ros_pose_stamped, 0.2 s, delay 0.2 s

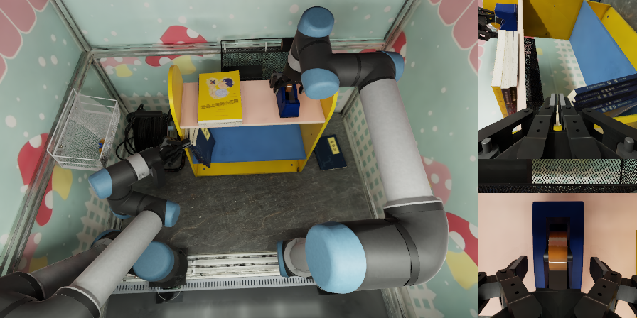R 488 -155 458, 22 0 -97, 0 -100 0, 76. L 352 200 359, 62 -73 -27, -22 17 -96, 4. Camera -103 46 1075, 48 -3 -88, -4 -100 1
right_pose: {position: {x: 0.4879, y: -0.1551, z: 0.4577}, orientation: {x: -0.994, y: -0.002, z: -0.113, w: 0.002}}
right_gripper: {position: 0.0757}
left_pose: {position: {x: 0.3520, y: 0.2002, z: 0.3587}, orientation: {x: -0.296, y: 0.741, z: -0.572, w: 0.190}}
left_gripper: {position: 0.0039}

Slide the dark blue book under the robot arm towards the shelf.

right_pose: {position: {x: 0.4858, y: -0.1551, z: 0.4584}, orientation: {x: -0.994, y: -0.003, z: -0.113, w: 0.002}}
right_gripper: {position: 0.0850}
left_pose: {position: {x: 0.3520, y: 0.2001, z: 0.3586}, orientation: {x: -0.296, y: 0.741, z: -0.572, w: 0.190}}
left_gripper: {position: 0.0038}
